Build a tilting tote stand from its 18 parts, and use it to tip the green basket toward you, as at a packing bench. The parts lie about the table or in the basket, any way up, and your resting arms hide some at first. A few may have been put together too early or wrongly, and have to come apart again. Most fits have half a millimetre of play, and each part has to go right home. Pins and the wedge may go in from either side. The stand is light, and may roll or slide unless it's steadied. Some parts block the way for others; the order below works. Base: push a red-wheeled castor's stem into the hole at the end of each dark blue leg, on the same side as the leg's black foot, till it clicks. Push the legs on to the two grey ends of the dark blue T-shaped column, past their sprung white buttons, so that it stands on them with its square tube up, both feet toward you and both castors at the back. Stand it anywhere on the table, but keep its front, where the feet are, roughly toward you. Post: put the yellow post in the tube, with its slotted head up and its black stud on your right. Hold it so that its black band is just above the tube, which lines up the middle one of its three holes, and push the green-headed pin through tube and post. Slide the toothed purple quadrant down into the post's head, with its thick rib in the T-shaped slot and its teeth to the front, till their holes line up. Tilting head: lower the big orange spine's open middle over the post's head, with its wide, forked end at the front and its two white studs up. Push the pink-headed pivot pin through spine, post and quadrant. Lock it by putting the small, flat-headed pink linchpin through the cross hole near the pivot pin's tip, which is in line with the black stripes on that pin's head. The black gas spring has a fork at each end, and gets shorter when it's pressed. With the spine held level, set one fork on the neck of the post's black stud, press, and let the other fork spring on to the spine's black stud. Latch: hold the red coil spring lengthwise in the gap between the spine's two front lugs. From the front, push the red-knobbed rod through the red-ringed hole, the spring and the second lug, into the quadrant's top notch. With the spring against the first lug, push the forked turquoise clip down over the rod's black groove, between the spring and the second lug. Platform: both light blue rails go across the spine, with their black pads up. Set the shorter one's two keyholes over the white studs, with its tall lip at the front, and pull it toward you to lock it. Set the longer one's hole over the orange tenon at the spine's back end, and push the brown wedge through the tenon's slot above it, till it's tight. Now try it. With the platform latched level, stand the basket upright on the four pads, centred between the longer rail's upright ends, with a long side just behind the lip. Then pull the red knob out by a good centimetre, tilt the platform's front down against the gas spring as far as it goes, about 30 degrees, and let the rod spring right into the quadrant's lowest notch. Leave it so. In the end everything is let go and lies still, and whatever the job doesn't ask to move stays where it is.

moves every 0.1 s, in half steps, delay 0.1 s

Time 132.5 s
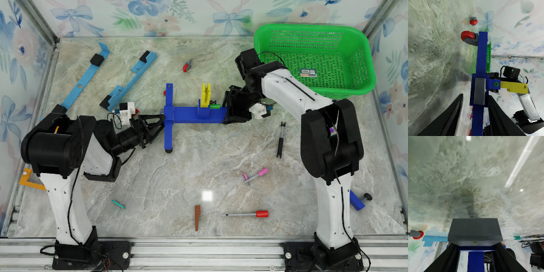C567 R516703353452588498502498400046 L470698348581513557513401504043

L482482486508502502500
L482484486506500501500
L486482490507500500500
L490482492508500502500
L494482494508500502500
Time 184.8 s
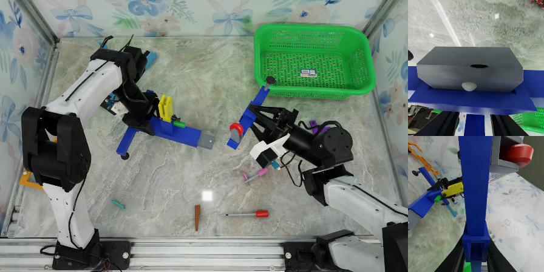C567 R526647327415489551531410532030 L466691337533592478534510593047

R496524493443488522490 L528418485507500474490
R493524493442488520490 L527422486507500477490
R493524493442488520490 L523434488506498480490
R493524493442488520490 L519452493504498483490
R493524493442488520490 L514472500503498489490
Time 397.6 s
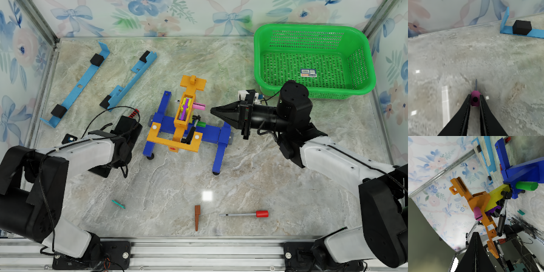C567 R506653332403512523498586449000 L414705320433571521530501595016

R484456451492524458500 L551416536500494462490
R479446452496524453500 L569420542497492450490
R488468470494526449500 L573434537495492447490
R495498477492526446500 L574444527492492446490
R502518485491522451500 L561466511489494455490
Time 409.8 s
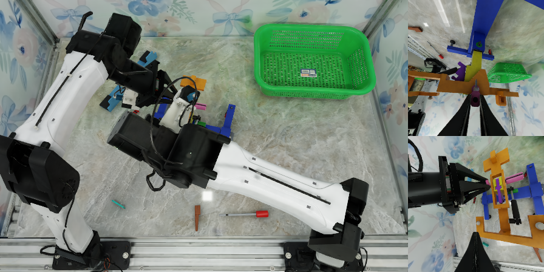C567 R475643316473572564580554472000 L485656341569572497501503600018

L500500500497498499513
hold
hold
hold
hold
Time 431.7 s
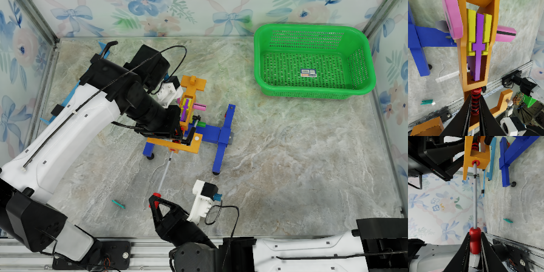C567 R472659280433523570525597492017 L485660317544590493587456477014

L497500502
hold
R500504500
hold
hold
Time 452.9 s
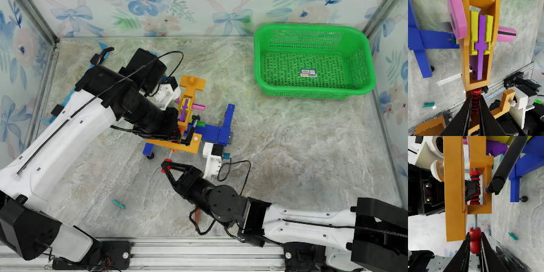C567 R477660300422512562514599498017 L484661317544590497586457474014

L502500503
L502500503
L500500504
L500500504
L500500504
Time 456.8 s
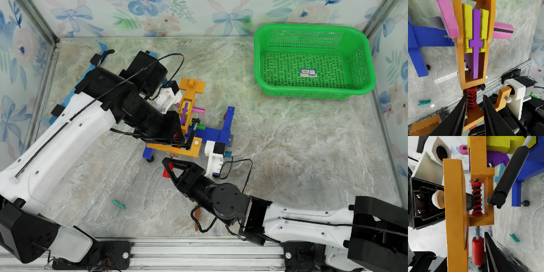C567 R478660301422511562512599498031 L485660314546589494585454475028

L499504513507500503500
L500502512
L502500511
R501496502 L503500508
R501496502 L504500507
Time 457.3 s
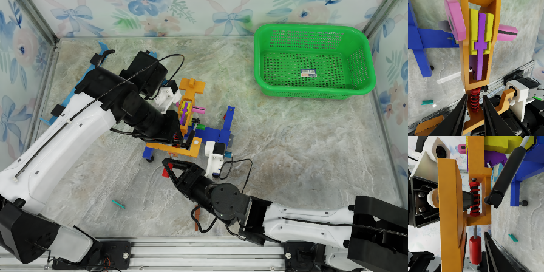C567 R478660301422512562513599498031 L484660315544590495587457475028

R501496502 L505500504
R501496502 L504500502
R501496502 L504500502
R501496502 L502500503
R501496502
R500496500
R500496500
R517492489 L489474509
R533488477 L476450518
R547488466 L455434504497488502500
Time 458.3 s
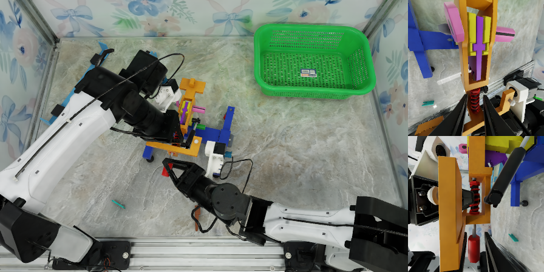C567 R479659300422511562513599498031 L484659316544590496586457474028

R549494462 L442436479493480504500
R536508478 L432456444486472508500
R521518492497506495500 L427462425486464511500
R508524502496506493500 L444470441491470508500
R506524501496504493500 L444494445487464510500
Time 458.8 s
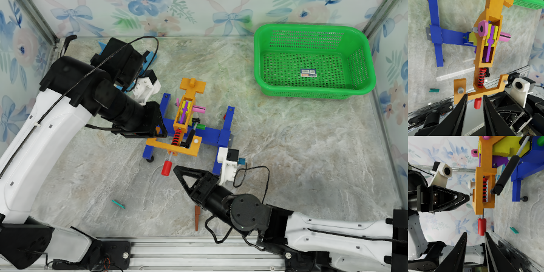C567 R485655295421508560510600500031 L475649313542591500590458485028

R506522501497504495500 L446516451482458513500
R506520501497504495500 L441538452480452517500
R504518502498504497500 L444540455483448518500
R501512502 L444550460485448517500
R501508502 L447560465487448517500
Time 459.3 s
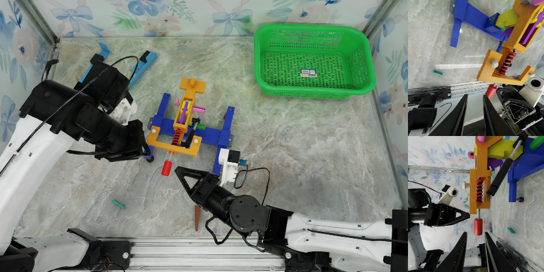C567 R486657295422510562512599499031 L465654302534594499594467510028

L462542481493460511500
L468542487496460512500
L469548489496456512500
L461564479493450516500
L456568475493448516500
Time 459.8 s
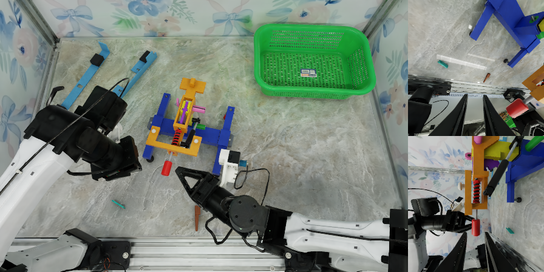C567 R486658295422511562512599498031 L458667295525597497591478536028

L457566480496446517500
L458566482497444518500
L456566483498444520500
L456568483500444519500
L459564483502446518500
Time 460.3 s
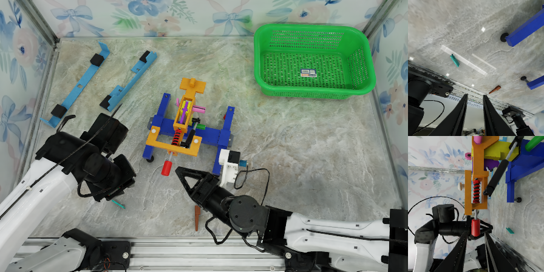C567 R486658295422511562512599498031 L450682289514599497578491562028

L463556486503450517500
L469544491504456514500
L478526499505468511500
L480522498504474510500
L482520497504476510500
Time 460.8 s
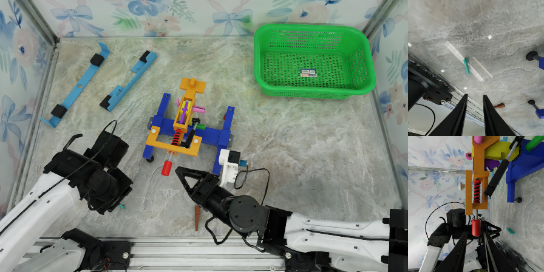C567 R486658295422510562512599498031 L446691286507600499564496577028

L479524492501478509500
L480520491501480509500
L481516493503482508500
L481514493503482508500
L481514493503484508500
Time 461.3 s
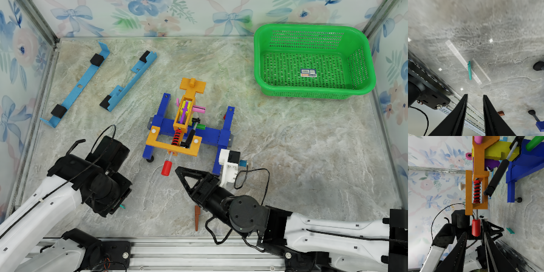C567 R486658295422510562512599498031 L444695285505600499558498582028

L481514493501484509500
L484510493503486508500
L487506494501490506500
L488502496501492506500
L488502496500492504500
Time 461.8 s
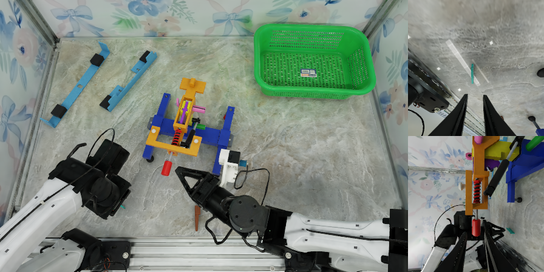C567 R486658295422510562512599498031 L443697285503600500554499584028

L490502495500494504500
L490502495500494504500
L491500494500496504500
L492500495
L494500494
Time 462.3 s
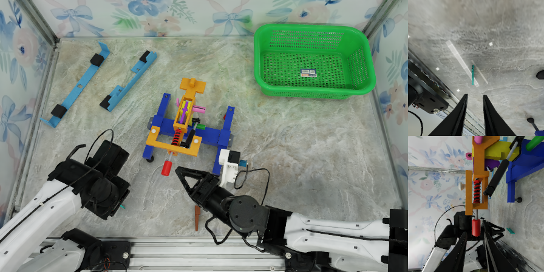C567 R486658295422510562512599498031 L442697285502600501552498586028

L496502493
L497500495
L498500497
hold
hold
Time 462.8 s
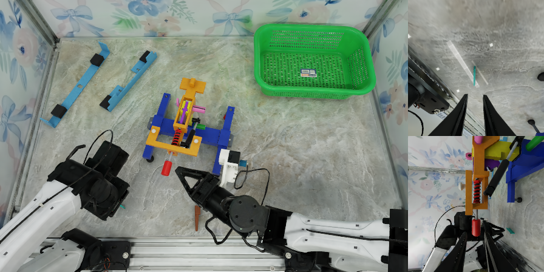C567 R486658295422510562512599498031 L442697284501600500551499586028

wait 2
L499522498500498500500
L499540498
L499546498499498498500
L503540508
L508534516505498497500
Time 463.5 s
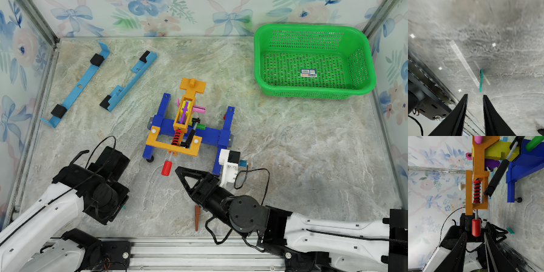C567 R486658295422510562512599498031 L440702281499600497551503586028

L508532516505498497500
L508528514
L508518514
L507516515
L506518513
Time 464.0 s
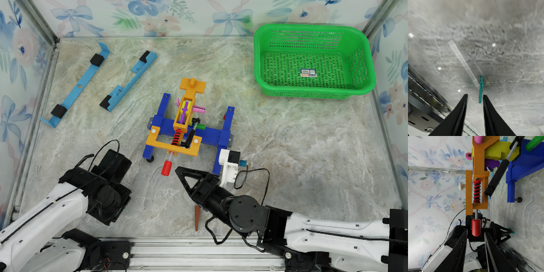C567 R486658295422510562512599498031 L440707282500600498550502586028

L505522508
L505522508
L506516510
L505510511
L506506510
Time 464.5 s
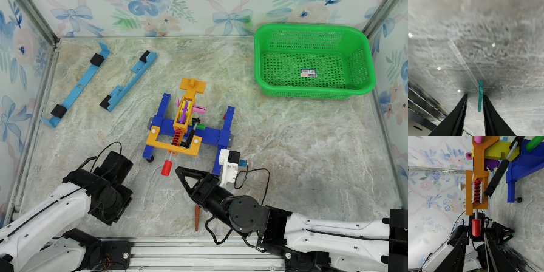C567 R486658295422510562512599498031 L441710282500600498550502586028

L504504507
L503504505
L503504505
L502504503
L502502503
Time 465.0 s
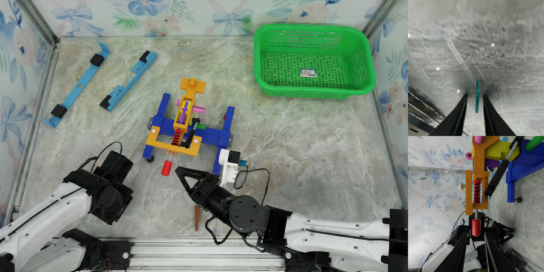C567 R486658295422510562512599498031 L441711283500600499550501586028

hold
hold
L501500502499500498472
L501500502499500498472
L499500498497500499490
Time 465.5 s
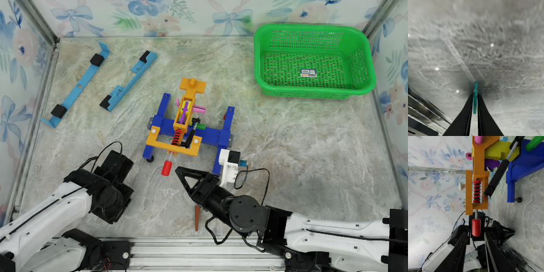C567 R486658295422510562512599498031 L441711284501600500550499587003

L499500494
L499500494
L499500494
L499500494
L500500496
L500500496
L499500494
L499500494
L500500496
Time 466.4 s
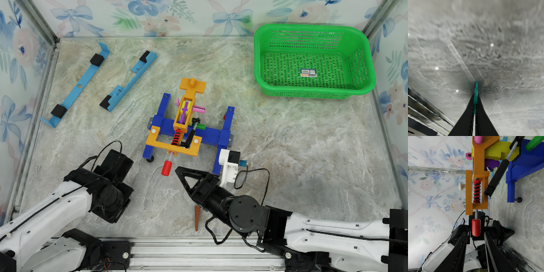C567 R486658295422510562512599498031 L441711284501600499550500587003

L500500496
L500500496
L498500497
hold
hold
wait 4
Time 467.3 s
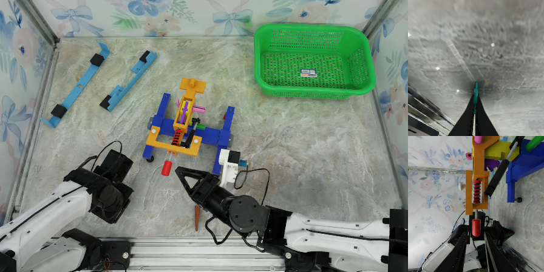C567 R486658295422510562512599498031 L441711283501600499550501587003

hold
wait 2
L502500503
L502500503
L501470506
L501438509
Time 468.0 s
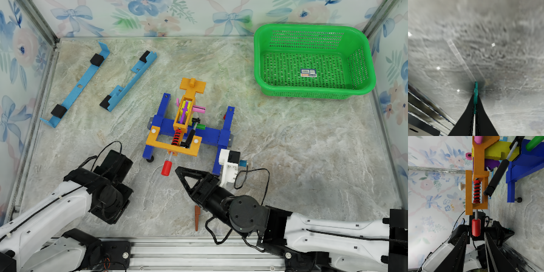C567 R486658295422510562512599498031 L441711282501600497550502587003

L501430528503512498498
L501436547505526497498
L493468554500540500498
L492488559496550500498
L492500571499558498498
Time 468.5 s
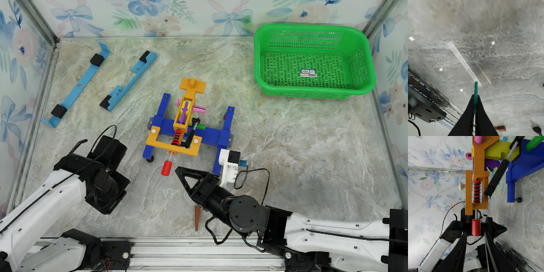C567 R486658295422510562512599498031 L440702288501600495557503582003

L497500582502560496498
L500500590507562493498
L501502596509564492498
L500504594511560491498
L499506585512554493498
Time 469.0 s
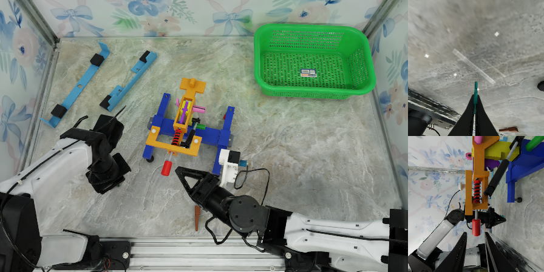C567 R486658295422510562512599498031 L438704300501599488581506559003

L502506574512546493498
L502510560511536495498
L504512552511528495498
L503512546511520495498
L503506543512514497498
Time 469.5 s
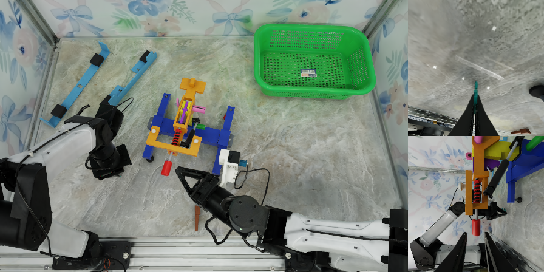C567 R486658295422510562512599498031 L437708307501599487592504538003

L504506540512508497498
L506508539513506499498
L505512535513504499498
L504514533513502499498
L504510528511502498498
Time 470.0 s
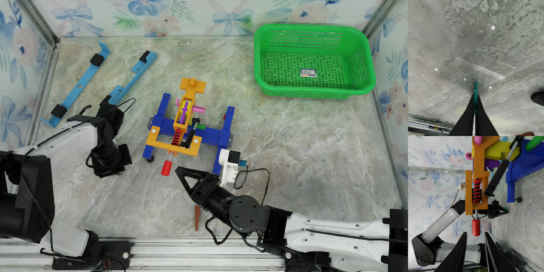C567 R486658295422510562512599498031 L437710309502599487594503534003

L503508524509502499498
L503508524509502499498
L503508524509502499498
L503508524509500499498
L503508524509500499498
L502506522509500499498
L503506520507500500498
L503506520507500500498
L503506520507500500498
L503506520507500500498
L503506520506500499498
L503506520506500499498
L503506520506500499498
L503506520507500500498
L503506520507500500498
L502506518507500500498
L503506517506500499515
L504506518506500499515
L503504517506500499512
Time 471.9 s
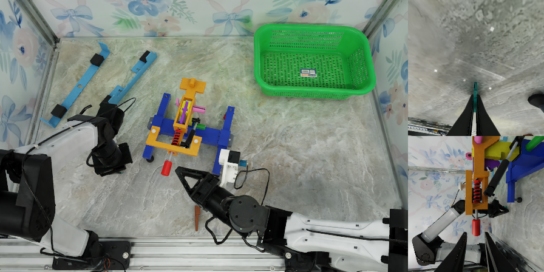C567 R486658295422510562512599498031 L437711310502599489594502534011

L504502510
L504502510
L504502510
L504502510
L504502510
L504502510
L505502508
L504502510
L504502510
L504502510
L504502510
L504502510
L504502510
L504502510
L504502510
L504502510
L504472510
L503442508
L501408494510502501500
L499380475511502503500
L494366442513504506508
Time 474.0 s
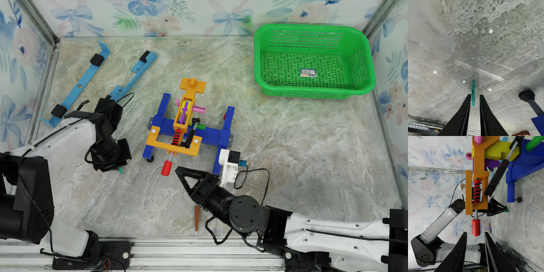C567 R486658295422510562512599498031 L437705312502600493594500534017

L489368422511502507508
L485374408509502511509
L479378402509498511505
L478386405513498513505
L479394407518496514500
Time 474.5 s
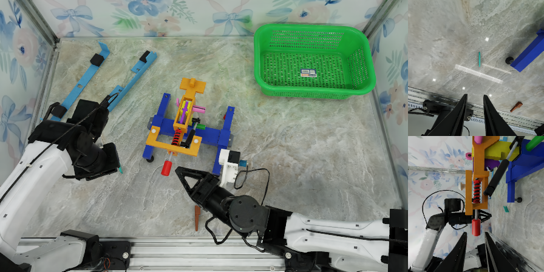C567 R486658295422510562512599498031 L436679300501600507595497530030

L485442434524496520500
L487484464530494526500
L488532500535490525500
L490558525541486524500
L491544539540486515500
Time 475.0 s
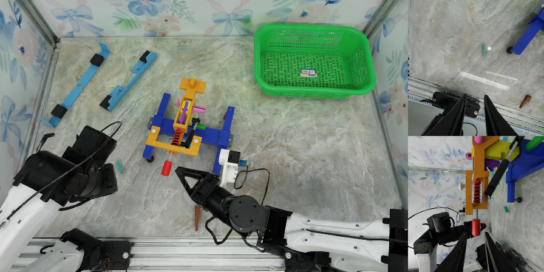C567 R486658295422510562512599498031 L437678292490598520597505526031

L501536554546486509500
L505532561550488504500
L507538557548488505500
L506518548539490502500
L506506548539490499500
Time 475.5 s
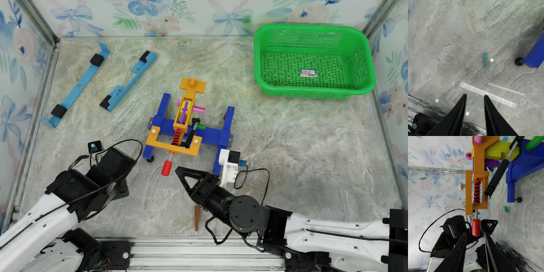C567 R486658295422510562512599498031 L437691296481592535596508528031

L507504545537490498500
L505512535531492500500
L503508531528492499500
L503500531525494499500
L503498527522494498500
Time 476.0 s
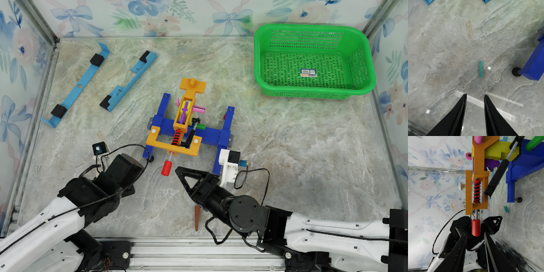C567 R486658295422510562512599498031 L438697301480586547595505531031

L503498524522494498500
L502500522521494499500
L501500521519494500500
L500494519518494498500
L501488516516496499500
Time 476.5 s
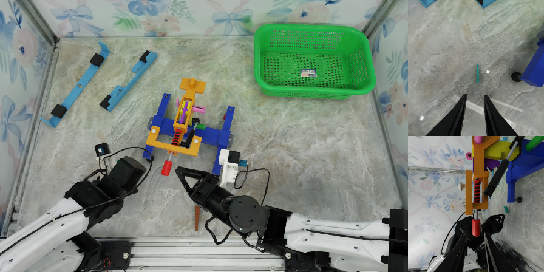C567 R486658295422510562512599498031 L439700304480583552595503532031

L500486512513496499500
L499484510512496500500
L497486507510496501500
L494486506510496501500
L496488505507496500500
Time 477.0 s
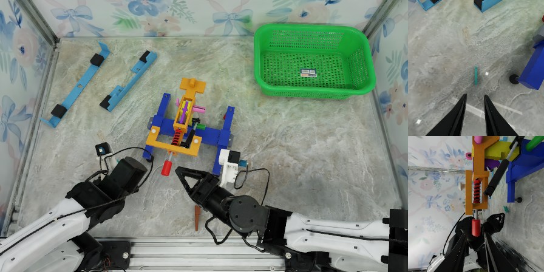C567 R486658295422510562512599498031 L439699305480581555595502532031

L498490504506496499500
L498494501
hold
hold
hold
